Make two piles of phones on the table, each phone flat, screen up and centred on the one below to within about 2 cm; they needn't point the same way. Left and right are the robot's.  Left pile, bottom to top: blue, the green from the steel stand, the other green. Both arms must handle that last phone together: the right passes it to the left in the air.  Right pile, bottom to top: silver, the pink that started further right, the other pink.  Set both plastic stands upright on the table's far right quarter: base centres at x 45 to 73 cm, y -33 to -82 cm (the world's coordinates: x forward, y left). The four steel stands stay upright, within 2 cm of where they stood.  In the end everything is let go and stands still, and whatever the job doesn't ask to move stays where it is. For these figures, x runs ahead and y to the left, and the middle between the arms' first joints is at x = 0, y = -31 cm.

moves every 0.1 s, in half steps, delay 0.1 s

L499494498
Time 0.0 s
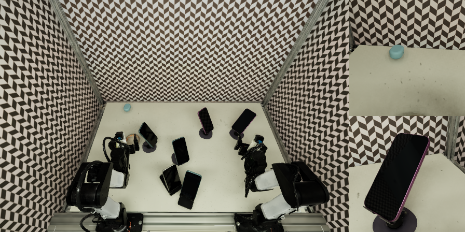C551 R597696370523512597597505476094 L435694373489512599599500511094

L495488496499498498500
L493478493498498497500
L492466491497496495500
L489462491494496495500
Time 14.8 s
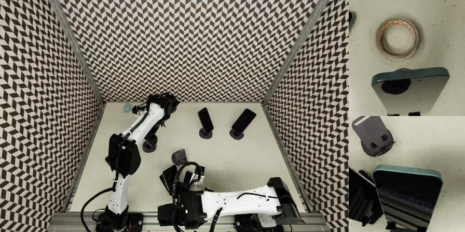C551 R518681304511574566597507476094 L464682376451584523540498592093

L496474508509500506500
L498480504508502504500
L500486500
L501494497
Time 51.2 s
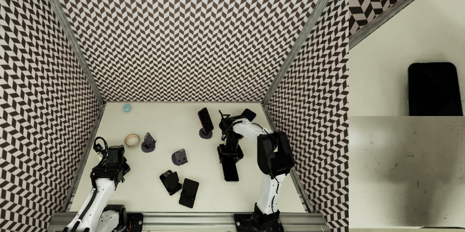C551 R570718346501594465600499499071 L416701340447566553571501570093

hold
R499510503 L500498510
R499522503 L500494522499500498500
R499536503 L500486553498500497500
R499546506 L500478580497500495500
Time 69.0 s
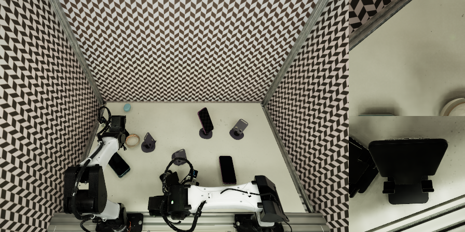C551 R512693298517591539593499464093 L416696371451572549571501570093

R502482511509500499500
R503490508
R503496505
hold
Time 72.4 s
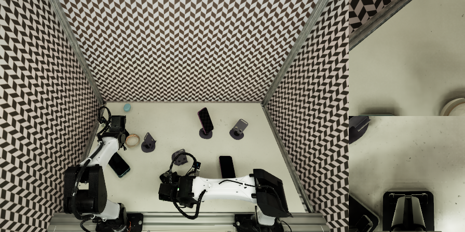C551 R519706314518584551594500467093 L416696371451572549571501570093

hold
R502502499499500498460
R502500499499500498460
R502502499499500498477
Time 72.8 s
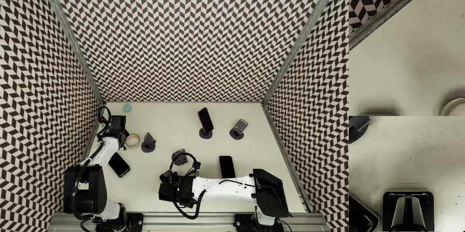C551 R519706314518584551594500467072 L416696371451572549571501570093

R502502499499500498486
R502500499499500498486
R502500499499500498486
R502490499
R502478499
R504462502
R506448505
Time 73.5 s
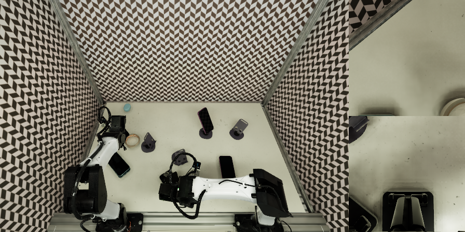C551 R520705314519584550594499467068 L416696371451572549571501570093

R519444516
R535444527
R562446540
R582452548
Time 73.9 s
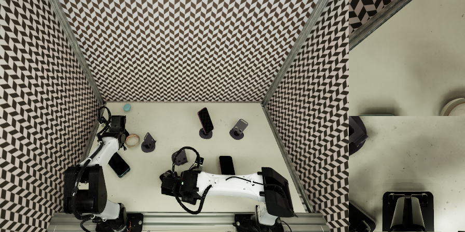C551 R523699318518585550594500466068 L416696371451572549571501570093

R601458559
R607458567
R610462572501492502490
R606464573501490502490
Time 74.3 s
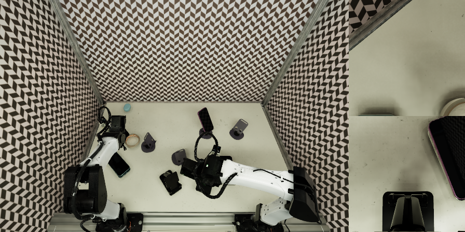C551 R542692328521585548593498462068 L416696371451572549571501570093

R602470573501488502490
R594476573499486503490
R591484576501484504490
R588486578501482504490
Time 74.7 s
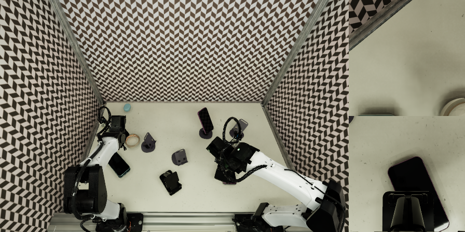C551 R565687339525585547591497458068 L416696371451572549571501570093

R586488582502480506490
R583488589504478509490
R582490594507476510490
R581490600510474510490
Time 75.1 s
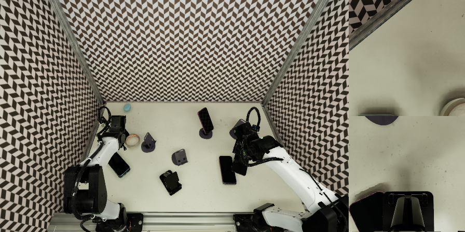C551 R587687348527586543590494456068 L416696371451572549571501570093

R577492612511474509490
R577492622513474508490
R576482639520474508490
R577472651526474506490
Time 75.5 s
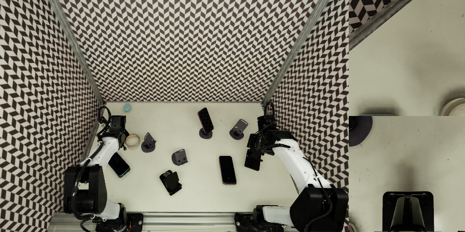C551 R605692357524590537590492458068 L416696371451572549571501570093

R576472659528474505490
R573476663528476505490
R565480672525478505490
R559482673525478505490
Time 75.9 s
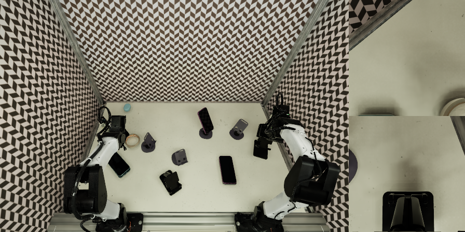C551 R621694374521590538592495462068 L416696371451572549571501570093

R544484681527480503490
R533488679524480503490
R519490664522482504490
R507492648521484505490
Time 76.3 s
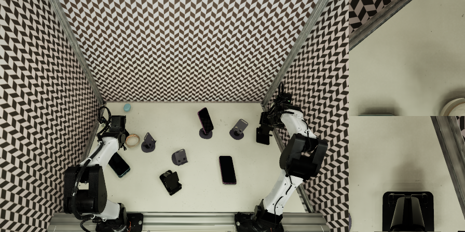C551 R631697398519589542594495468068 L416696371451572549571501570093

R494490608516488506490
R487486580513490505490
R483482553513492505490
R480478541513492505490
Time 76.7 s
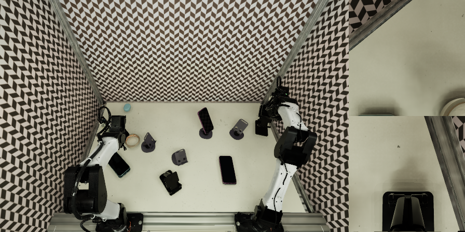C551 R634699411518588544595496470068 L416696371451572549571501570093

R479478536515492504490
R481476540518492505490
R481476542518492505490
R481476542518492505490
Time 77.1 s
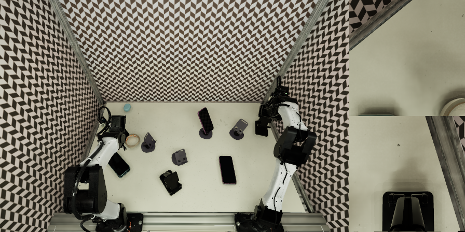C551 R634700410517589543595496470068 L416696371451572549571501570093

R484476540517492503490
R488482532514494503490
R496490519508496502490
R501498509
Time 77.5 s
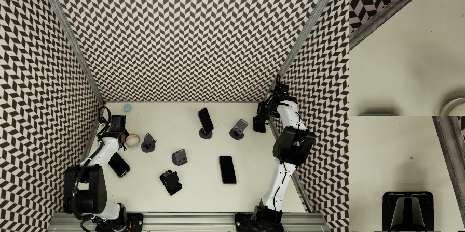C551 R631697415514586549596500473068 L416696371451572549571501570093

R504502502
R504500499
R503500498
R503500498
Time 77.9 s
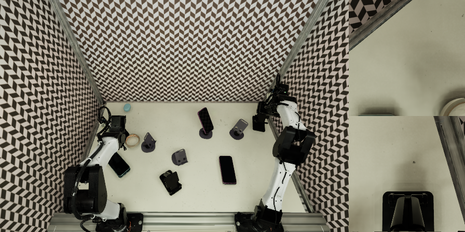C551 R631697416513586550596500474068 L416696371451572549571501570093

R503500498
R503500498
hold
R502510499
R502522499
R502536499
R501550494
R499552491
R500544493
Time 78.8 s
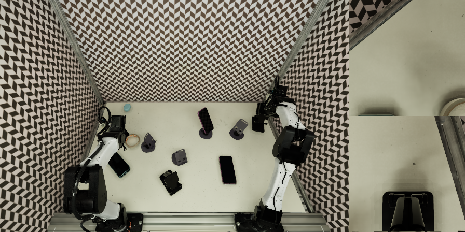C551 R631700416513585550596500474068 L416696371451572549571501570093

R501530497
R501524497
R499520496
R500520493
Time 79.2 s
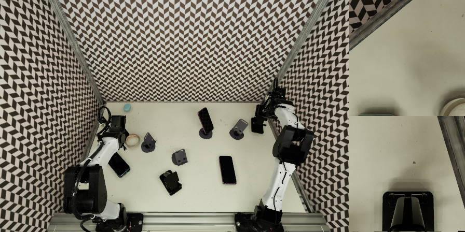C551 R632703417514585551596500474068 L416696371451572549571501570093

R499520491
R498520489
R498518489496502501527
R498510494497502499527
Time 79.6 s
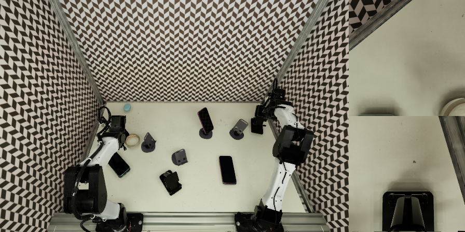C551 R631705416514585550596500474071 L416696371451572549571501570093

R501502497500502500520
R501502494
R500504493
R500502493
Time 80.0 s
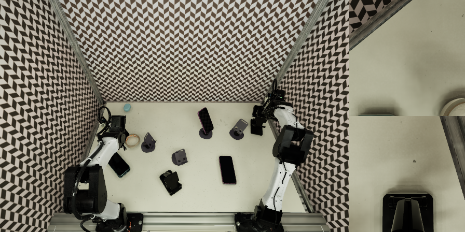C551 R632705416514585551596500474093 L416696371451572549571501570093

R499486491
R498476487
R494456480
R488438472500498500500
R465424463503488501500
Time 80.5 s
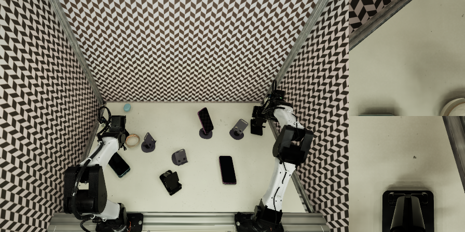C551 R631706415513586549596500474093 L416696371451572549571501570093

R446416457504480499500
R413422451506466501500
R382430452507454503500
R358444457505446504500
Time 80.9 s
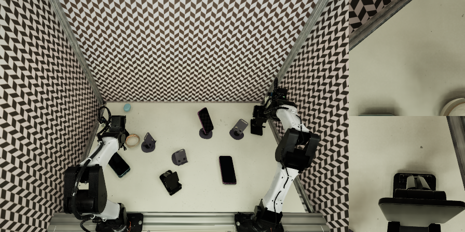C551 R625696409510585551598500481093 L416696371451572549571501570093

R351448467508444504500
R349452475509442506500
R352456478509442506500
R351458481509444506500
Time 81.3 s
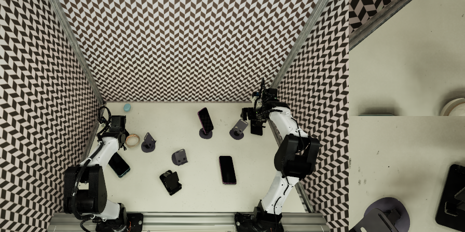C551 R603691404495584554600501507093 L416696371451572549571501570093

R352460478509444506500
R349462475509444506500
R350462472510444508500
R353462470510446508500
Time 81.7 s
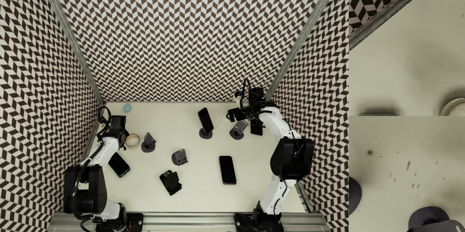C551 R580687403479582553594502534093 L416696371451572549571501570093

R353462470510446508500
R370462473510452508500
R385460477510456508500
R417460485510466508500
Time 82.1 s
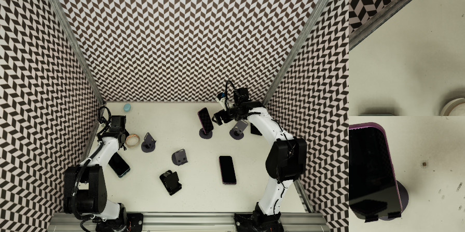C551 R559686399465580548583503556093 L416696371451572549571501570093

R440462490509474506500
R464472493506484505500
R476478497503488505500
R482478498503492505500
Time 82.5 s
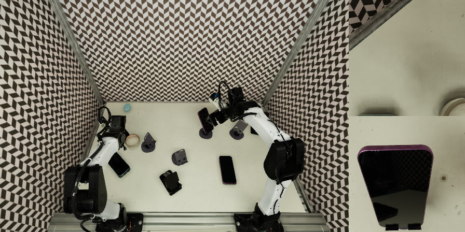C551 R551684398459578547577502564093 L416696371451572549571501570093

R484478499503492505500
R484478499502492506500
R484478499503492505500
R486482497502494503500
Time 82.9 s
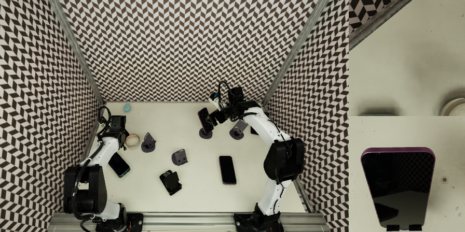C551 R551683398458578547576502565093 L416696371451572549571501570093

R491492497
R494498495
R496500498
hold
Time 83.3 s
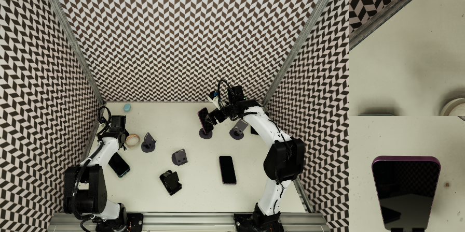C551 R549681397456577546575502567093 L416696371451572549571501570093

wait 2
R492514510
R485526517
R473548531498502501500
R463566542
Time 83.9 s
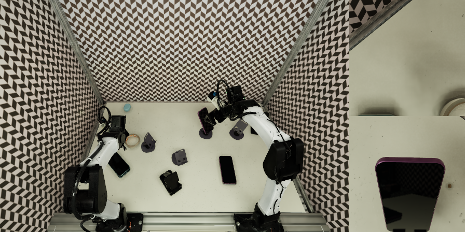C551 R548682398456577546574503567093 L416696371451572549571501570093

R462570548
R468562549504508502500
R480540545507508503500
R488524542508510502500
